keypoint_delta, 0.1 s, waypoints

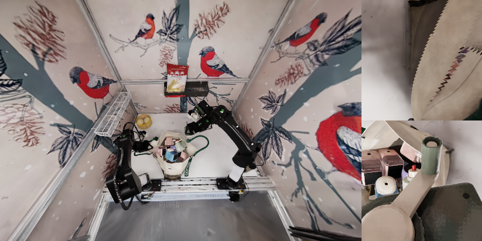R 69 554 376, -49 87 11, 77 37 52, 90. L -227 710 336, 53 81 26, 84 -54 -4, 11. Camera 884, 0 76 65, 100 0 0

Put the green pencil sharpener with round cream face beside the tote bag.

R547496537534514567483478511 L499500500497503500507497500
